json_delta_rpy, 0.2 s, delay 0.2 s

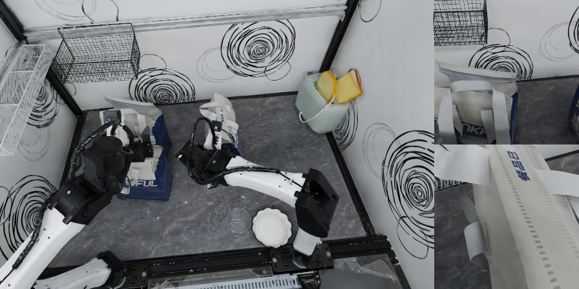R 343 -52 223, 84 -18 -51, -27 -95 -12, 10. L 300 175 391, 96 -7 -26, -8 -100 -2, 88. Camera -138 -33 940, 56 -3 -83, -10 -100 -2

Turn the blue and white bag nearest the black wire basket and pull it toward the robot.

{"right": {"position": {"x": 0.9, "y": 0.1, "z": 3.8}, "rotation": {"roll": 0.9, "pitch": 0.2, "yaw": 0.2}, "grip": 0.00}, "left": {"position": {"x": -0.3, "y": 0.2, "z": -0.5}, "grip": 0.97}}
